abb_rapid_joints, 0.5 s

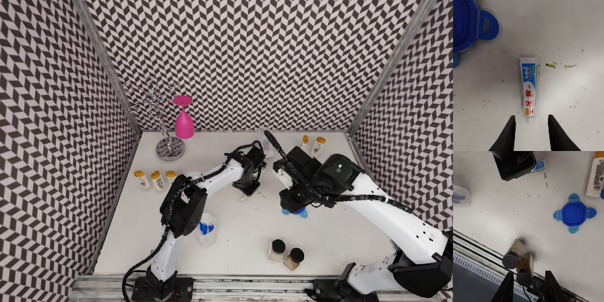R joints 46 84 95 -86 1 16, 202 -102 248, 19 17 -97, 50 -87 -5, 30. L joints -40 121 98 -53 0 3, 353 8 62, 17 -16 -97, -68 -73 0, 35. Camera -112 75 887, 63 2 -78, 1 -100 -2
T_ROB_R: MoveAbsJ [46.1,84.3,95.1,-85.9,1.4,16.3], vmax, fine, tool0;
T_ROB_R: g_MoveTo 30.0;
T_ROB_L: MoveAbsJ [-40.3,120.6,97.5,-53.2,0.4,2.9], vmax, fine, tool0;
T_ROB_L: g_MoveTo 35.4;

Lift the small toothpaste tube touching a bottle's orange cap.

T_ROB_L: MoveAbsJ [-40.0,123.7,93.2,-43.6,0.7,3.1], vmax, fine, tool0;
T_ROB_L: g_MoveTo 35.1;
